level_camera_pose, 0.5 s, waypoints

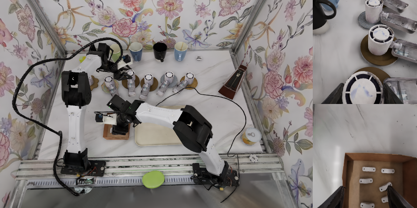R -200 814 340, -53 85 0, -4 -3 100, 63. L -152 809 674, 79 61 12, 12 3 -99, 52. Camera 878, 0 87 50, 100 0 0
R450703335447585500496497600063 L462702419579561512512503401052

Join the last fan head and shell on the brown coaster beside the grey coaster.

R448706335444582494491501600064 L461705417580559509512499401012
